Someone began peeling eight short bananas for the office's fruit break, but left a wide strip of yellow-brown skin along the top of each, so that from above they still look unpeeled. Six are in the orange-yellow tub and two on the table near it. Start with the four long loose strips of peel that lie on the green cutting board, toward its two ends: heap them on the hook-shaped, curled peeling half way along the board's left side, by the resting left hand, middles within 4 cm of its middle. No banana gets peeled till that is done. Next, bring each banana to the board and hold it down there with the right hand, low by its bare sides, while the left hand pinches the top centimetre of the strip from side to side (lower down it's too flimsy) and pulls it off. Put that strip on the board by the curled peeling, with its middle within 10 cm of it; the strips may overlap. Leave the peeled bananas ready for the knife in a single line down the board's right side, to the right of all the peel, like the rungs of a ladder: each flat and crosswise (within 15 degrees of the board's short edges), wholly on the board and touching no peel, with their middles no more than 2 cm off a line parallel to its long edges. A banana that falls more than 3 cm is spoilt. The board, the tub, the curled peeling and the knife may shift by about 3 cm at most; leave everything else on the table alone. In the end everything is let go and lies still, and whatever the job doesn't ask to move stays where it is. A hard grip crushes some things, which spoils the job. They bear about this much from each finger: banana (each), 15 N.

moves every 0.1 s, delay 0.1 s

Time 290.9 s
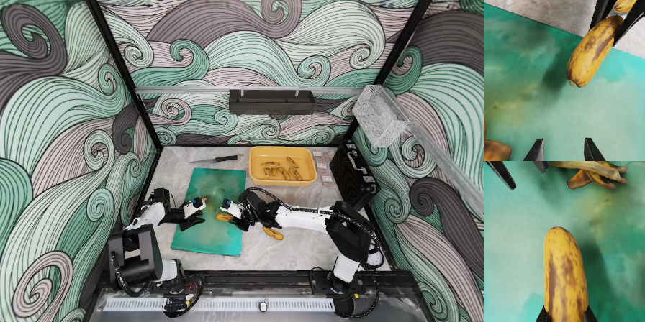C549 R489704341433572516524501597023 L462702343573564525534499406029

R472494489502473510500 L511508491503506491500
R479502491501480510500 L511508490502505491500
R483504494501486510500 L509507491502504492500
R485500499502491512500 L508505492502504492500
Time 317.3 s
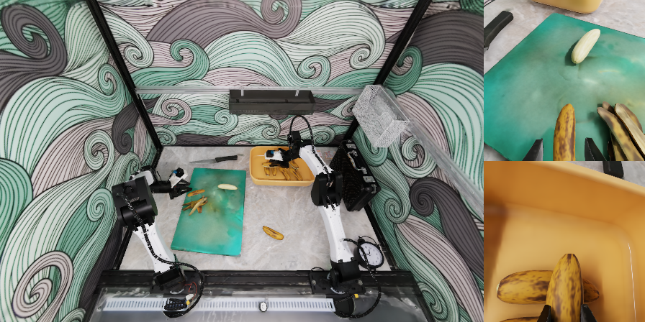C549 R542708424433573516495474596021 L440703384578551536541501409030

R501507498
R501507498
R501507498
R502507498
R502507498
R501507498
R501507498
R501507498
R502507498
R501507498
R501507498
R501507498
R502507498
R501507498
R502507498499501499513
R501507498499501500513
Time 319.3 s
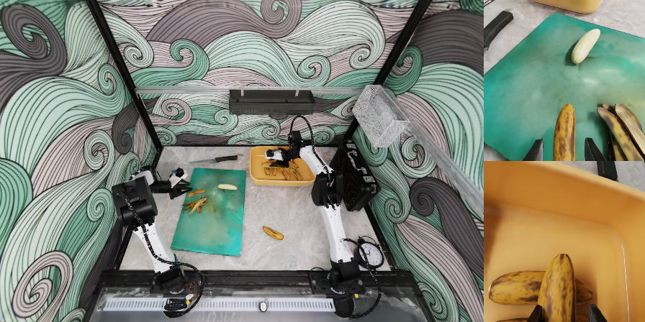C549 R542708426432571518495471596034 L440703384578551536541501409030

R502508494496501498500
R502508494496501498500
R502510496496501498500
R502512499496501498500
R502512499496501498500
R502512498497501498500
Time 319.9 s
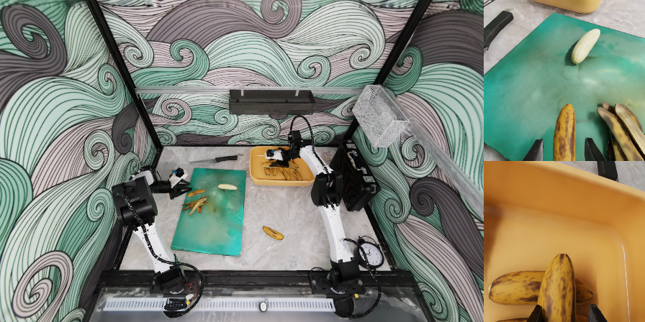C549 R542708426432571517495472596034 L440703384578551536541501409030

R503512497497501498500
R503512497497501498500
R503512497497501497500
R503512497497501497500
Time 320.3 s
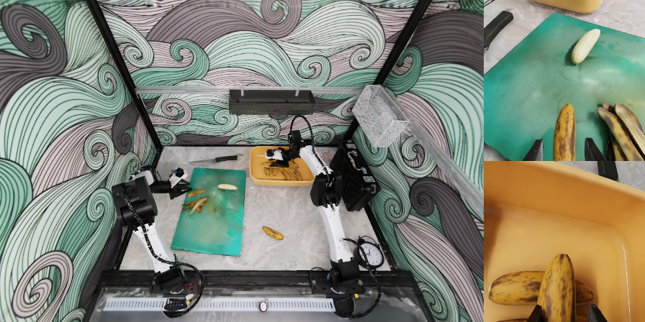C549 R542708426432571517495472596034 L440703384578551536541501409030

R503512497497501497500
R503512497497501497500
R502506496498501497500
R501501494498502497500
R500497493498502497500
R499492491498502497500
R499492491497501497509
R500493491497501497509
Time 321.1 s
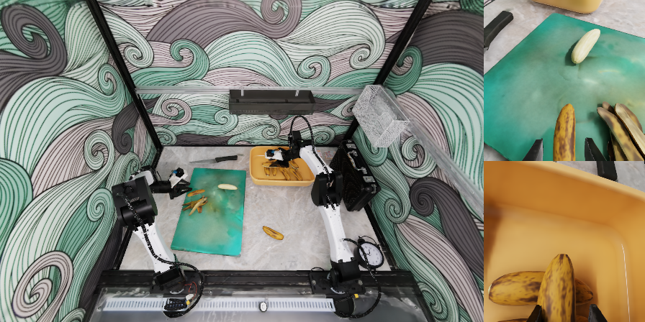C549 R542708426432571518496471596037 L440703384578551536541501409030

R500493490496501497506
R499494490496501498500
R500494491496501498500
R500493492497501498500
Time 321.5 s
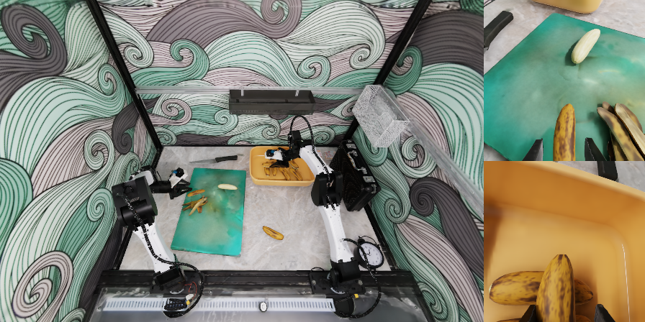C549 R542709424435574516495475597043 L440703384578551536541501409030

R497488497
R494485502503500503500
R494486505504499504500
R495489506505499504500
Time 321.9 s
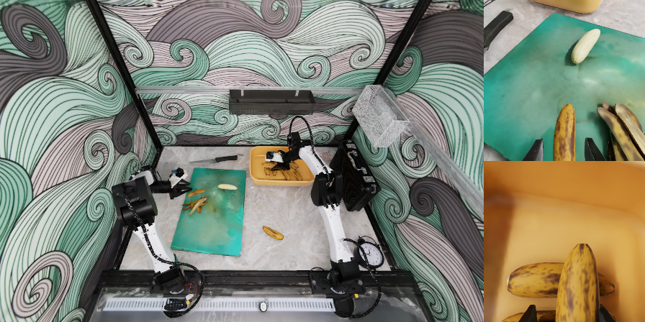C549 R543711422437576514496479598043 L440703384578551536541501409030

R496491507505499503500
R496494507505499503500
R496493507505499503500
R497495508504499503500
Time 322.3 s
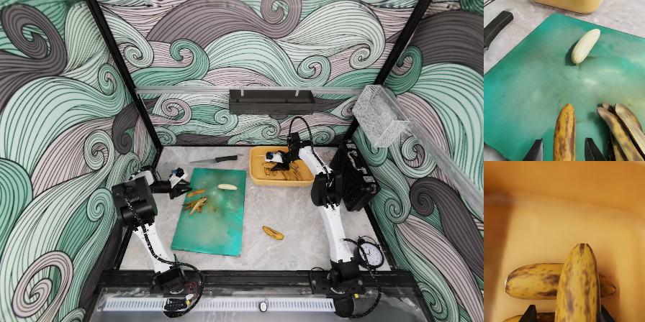C549 R543713422437576514496479598043 L440703384578551536541501409030

R497496509504499503500
R497496509504499503500
R498499507504499503500
R498502505502499503500
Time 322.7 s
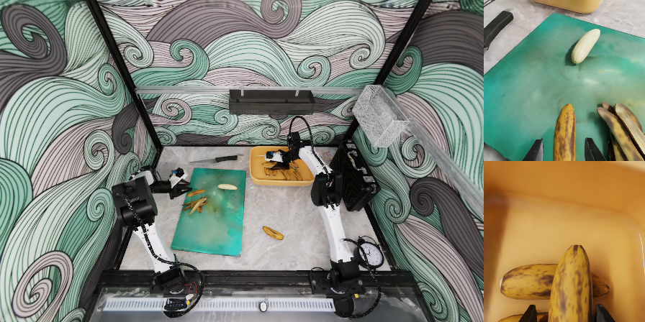C549 R543711423437576515496477597043 L440703384578551536541501409030

R498503505502499503500
R498499506503499503500
R498499506503499503500
R498499505502499503500
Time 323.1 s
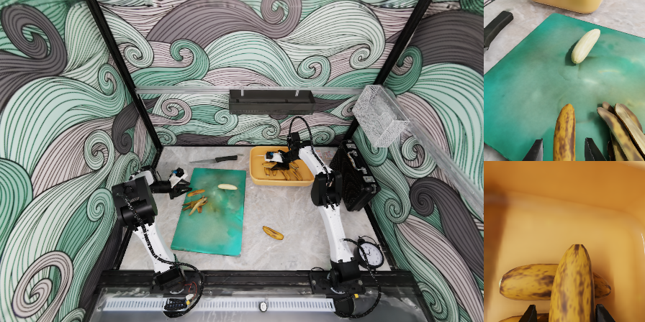C549 R543712424436575516496476597043 L440703384578551536541501409030

R498500504501499503500
R500501503
hold
R500498500
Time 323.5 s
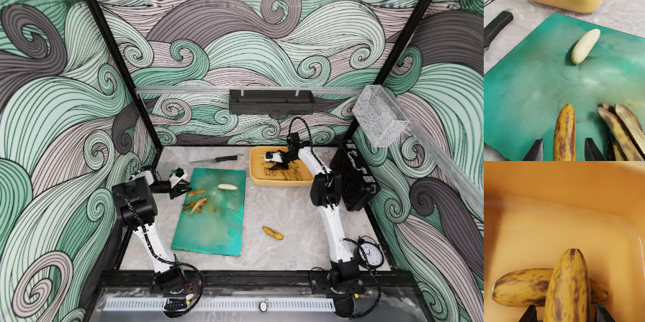C549 R542712424434574515496476597043 L440703384578551536541501409030

R500497500
R500498500
R501498500
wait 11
R500497499501500499495
R500495499501500499495
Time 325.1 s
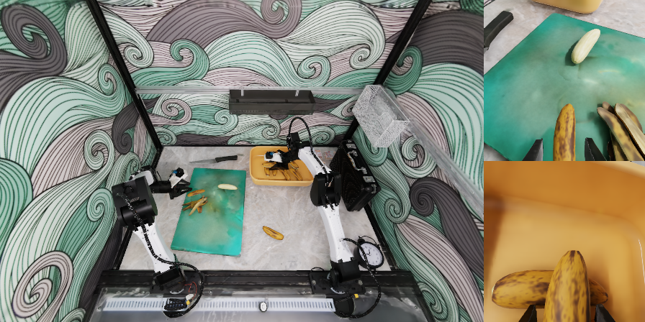C549 R542712424434574515496476597042 L440703384578551536541501409030

R500495499500500499495
R500492501501500500495
R500492501502500500495
R500494501501500500495
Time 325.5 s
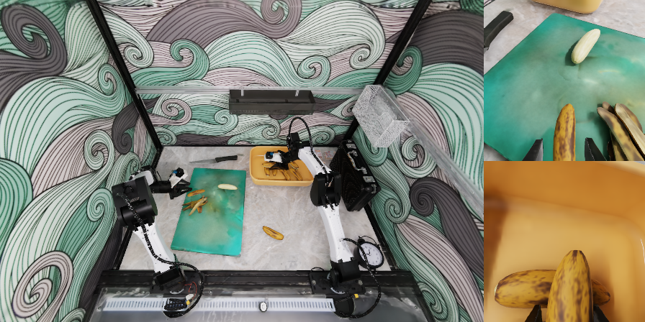C549 R542712424434574515495476597034 L440703384578551536541501409030

R500495500501500499495
R500495501501500500495
R500495501501500500495
R501495501501501500495
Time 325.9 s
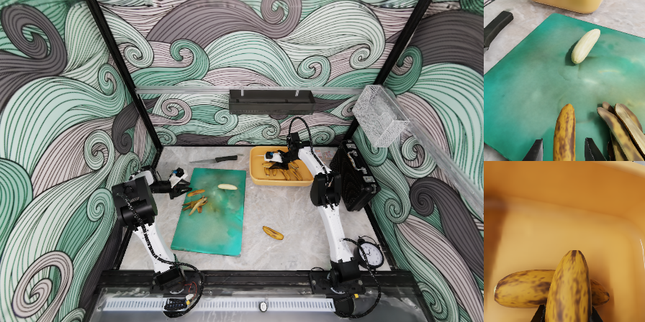C549 R542712424434574515495476597027 L440703384578551536541501409030

R500496500501500500495
R500496501501500500495
R501496501
R500496501501501500509
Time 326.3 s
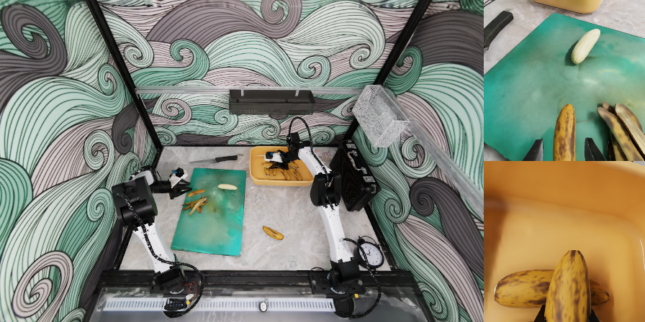C549 R542712424434574515495476597025 L440703384578551536541501409030

R500496501
R500497500
R500498502
hold
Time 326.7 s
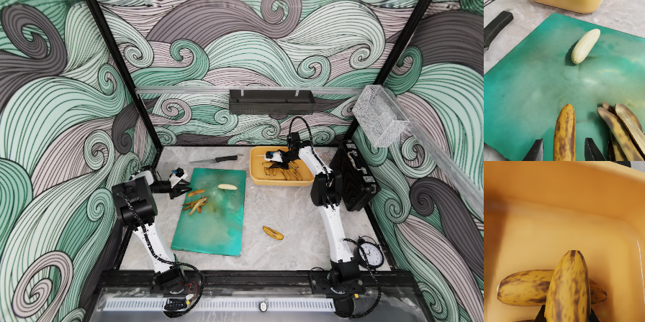C549 R542710424434573516495475597025 L440703384578551536541501409030

R500502501
R501503501
R501503500
hold
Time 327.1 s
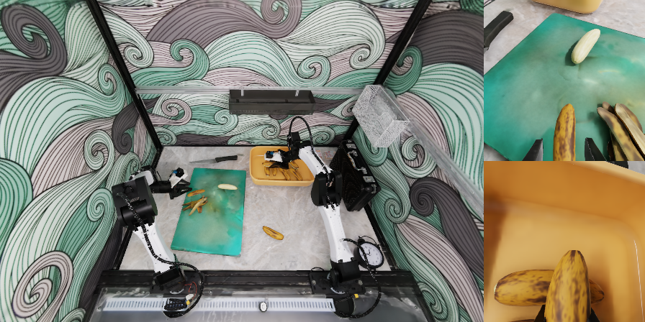C549 R542711424434573516496475597025 L440703384578551536541501409030

hold
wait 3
R499491497
R497482495
R496469491
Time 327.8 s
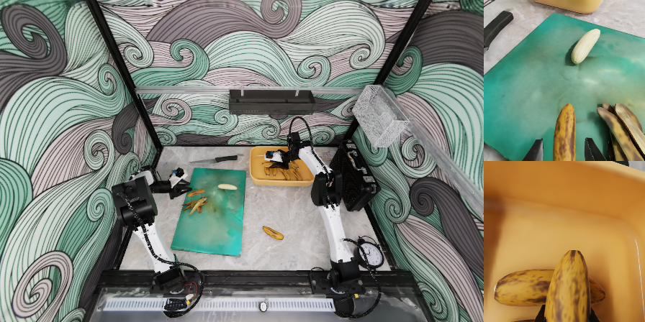C549 R542710424434574516496475597025 L440703384578551536541501409030

R495458488501500500500
R490451483
R486449480503499501500
R483454475
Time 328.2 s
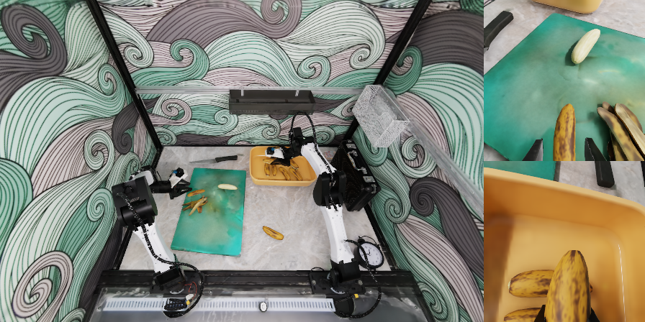C549 R541697421434573519497472596025 L440703384578551536541501409030

R486474481
R482489478
R479500472496499499500
R473501465496499499500
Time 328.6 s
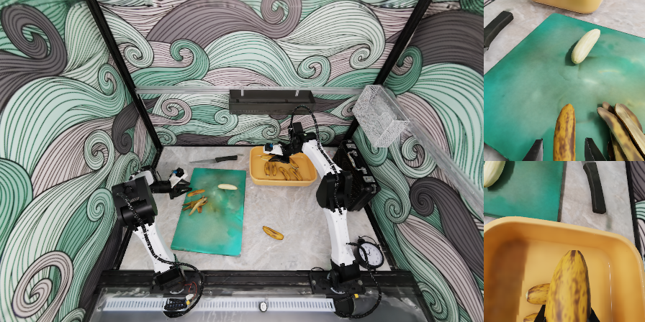C549 R537690413434573517496475597025 L440703384578551536541501409030

R475493478
R474489480
R475491480503500501500
R473496474
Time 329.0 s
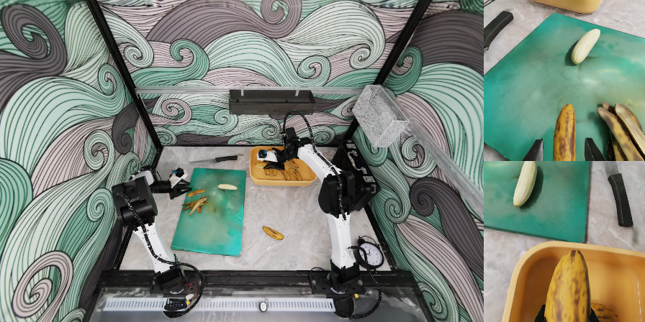C549 R529689403434574514494476597025 L440703384578551536541501409030

R476497481
R474496481501500501500
R474496480
R472498473500500500500
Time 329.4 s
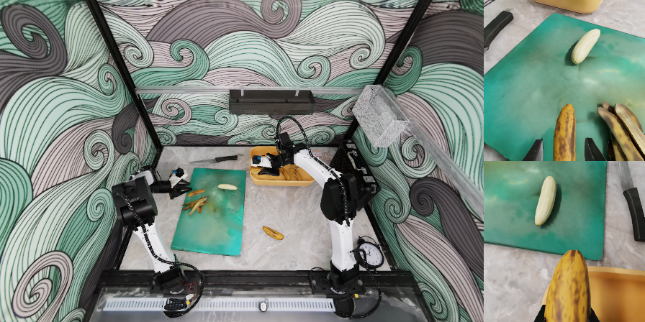C549 R522689394434574513494478597025 L440703384578551536541501409030

R476497479
R474495480
R475496479501501501500
R473499472500501500500
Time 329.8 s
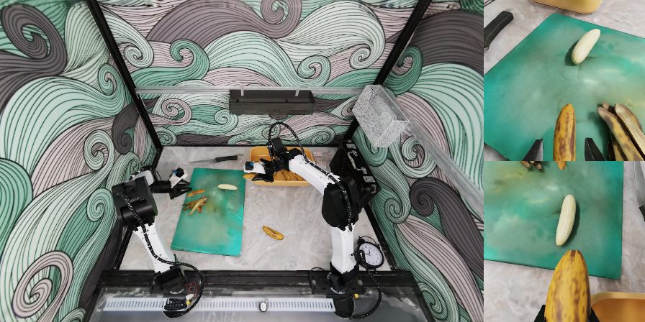C549 R514689385435575511492479597025 L440703384578551536541501409030

R476497479
R475496479500500501500
R475497479
R472498473
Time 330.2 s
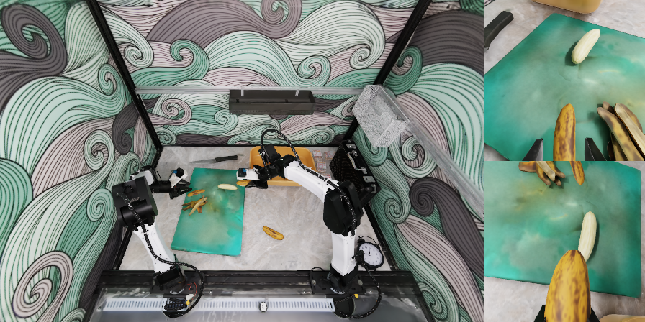C549 R507689376435575509491481598025 L440703384578551536541501409030

R476498478
R474496478501500501500
R474496479500501501500
R471498474
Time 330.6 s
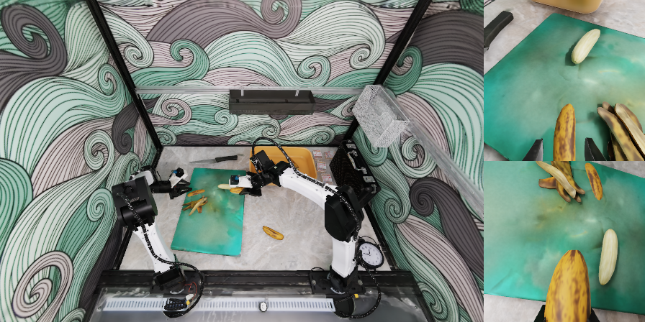C549 R500689367435576507490482598025 L440703384578551536541501409030

R477498479
R476497478500501501500
R475496479
R471497474500501501500
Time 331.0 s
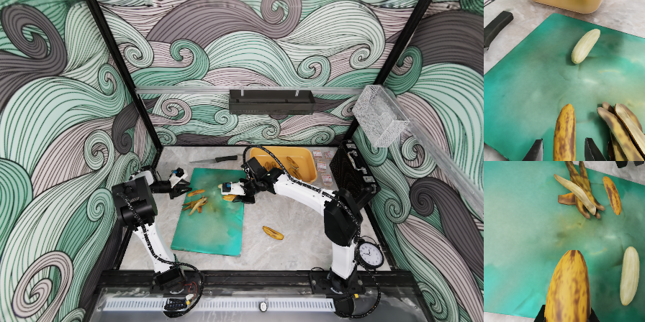C549 R493689358436577505489484598025 L440703384578551536541501409030

R476497478
R475499477
R474500478500501502500
R471502474
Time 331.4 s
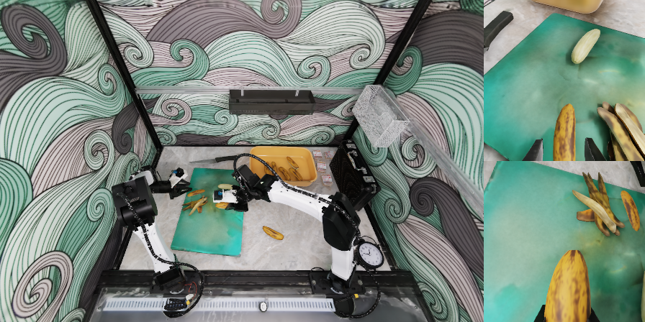C549 R485689348436577503488486598025 L440703384578551536541501409030

R475501480
R480515485
R485529492
R486540493501502500500
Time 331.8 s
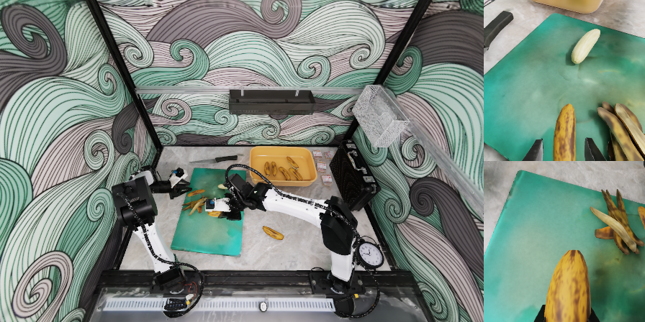C549 R480692340436577502487487598025 L440703384578551536541501409030

R488545497
R487548500
R491549503
R493542505
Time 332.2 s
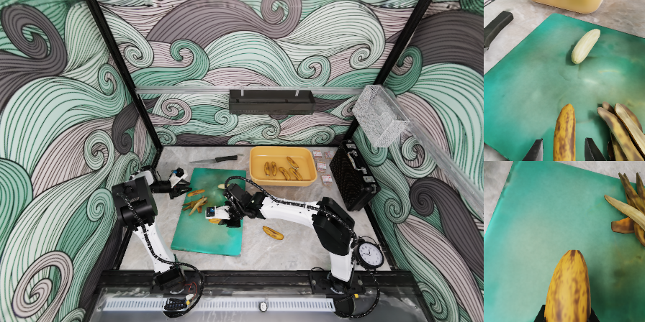C549 R480704338437577502488487598025 L440703384578551536541501409030

R492531505
R491524505502500503500
R493523504
R495526503
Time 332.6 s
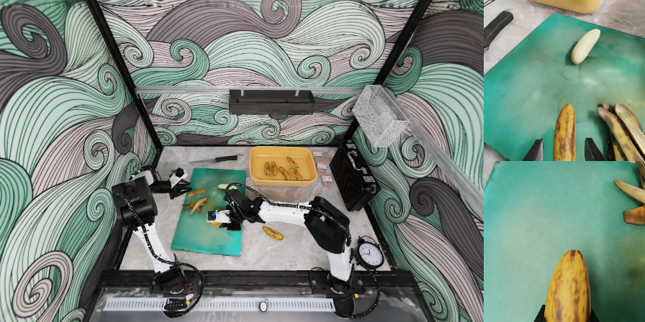C549 R479710338435576503489486598025 L440703384578551536541501409030

R497527502
R496523502
R496518502
R496515502
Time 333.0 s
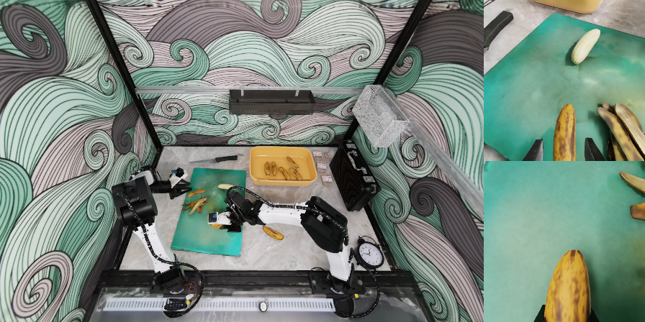C549 R480713338435576503489486598025 L440703384578551536541501409030

R496514502
R497515502
R497515501
R498513501
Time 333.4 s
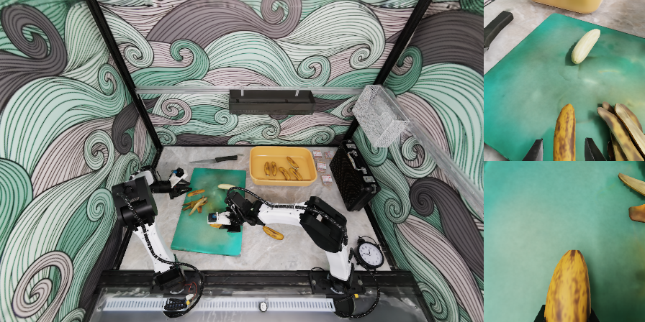C549 R479715339435576503489486598025 L440703384578551536541501409030

R498507501
R498501501501500500517 L506493491500501499500
R498498501501500501517 L511487483500503499500
R499494500501500500510 L517483470500504499500
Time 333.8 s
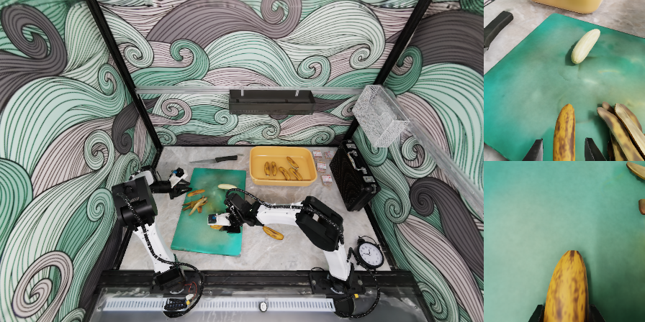C549 R479716339435576503489486598041 L441702383578551536541501409030

R500491498 L521481462500505499500
R501486497 L525483457500506499500
R501486497 L520489468499506499500
R501481497497499502500 L521496468499506498500
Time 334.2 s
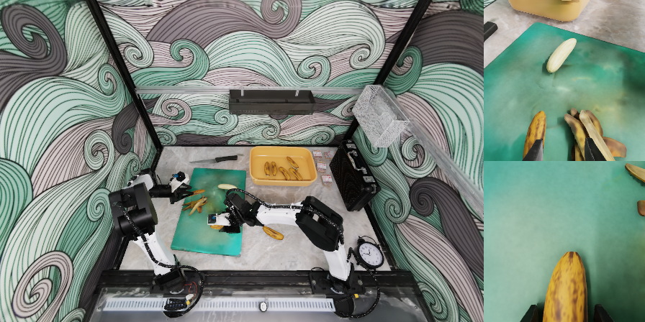C549 R479717339436576503488486598041 L446696372579551533537502407030

R501474497494498505500 L521502465499506498500
R502469497492497508500 L525504455498506498500
R501468497493497508500 L520501466500506499500
R507473500492497508500 L519500467501506499500
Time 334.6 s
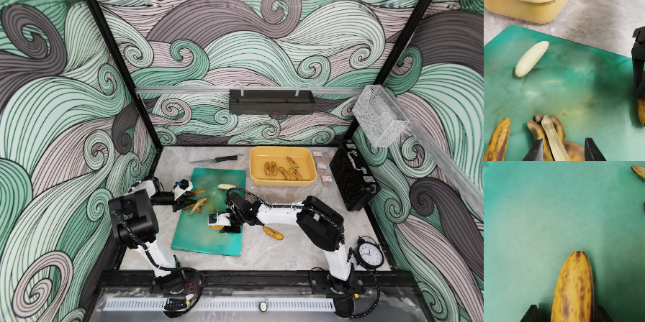C549 R479714338433574499488491599041 L452697361581551529533501406030

R512481500490497509500 L520502465500506499500
R517488500488496509500 L524505457499506498500
R515490498490496508500 L519502467500505499500
R508491496493496507500 L519506470500505499500
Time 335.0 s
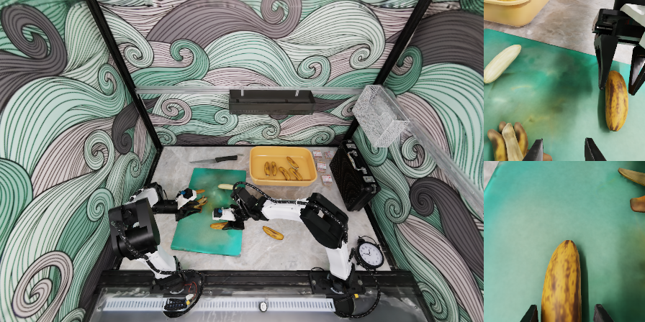C549 R484714340429570492488500599041 L458697351582551525528502404030

R502492494497496506500 L518510474500505499500
R500493493498496505500 L517511477499505498500
R501497495499497503500 L514512483500504499500
R501499496499497503500 L512512488502503499500
